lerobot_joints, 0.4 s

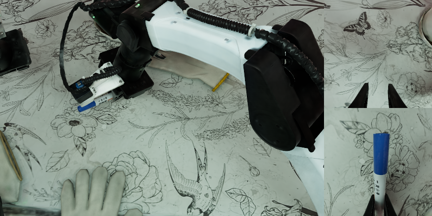R joints 50 134 115 -55 -13 -78, 297 122 62, -2 35 -94, 76 62 21, 12. L joints 2 75 47 -28 -1 -19, 330 320 115, 56 2 -83, 32 -93 19, 28. Camera -108 -5 703, 51 4 -86, 7 -100 0
{"right_j1.pos": 50.4, "right_j2.pos": 133.9, "right_j3.pos": 114.7, "right_j4.pos": -55.5, "right_j5.pos": -13.0, "right_j6.pos": -78.5, "right_grip.pos": 13, "left_j1.pos": 1.9, "left_j2.pos": 74.7, "left_j3.pos": 46.5, "left_j4.pos": -27.7, "left_j5.pos": -0.7, "left_j6.pos": -18.7, "left_grip.pos": 30}

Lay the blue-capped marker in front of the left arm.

{"right_j1.pos": 53.0, "right_j2.pos": 141.4, "right_j3.pos": 124.0, "right_j4.pos": -48.4, "right_j5.pos": -11.6, "right_j6.pos": -96.3, "right_grip.pos": 0, "left_j1.pos": 9.3, "left_j2.pos": 77.9, "left_j3.pos": 49.2, "left_j4.pos": -27.4, "left_j5.pos": -3.7, "left_j6.pos": -4.0, "left_grip.pos": 30}
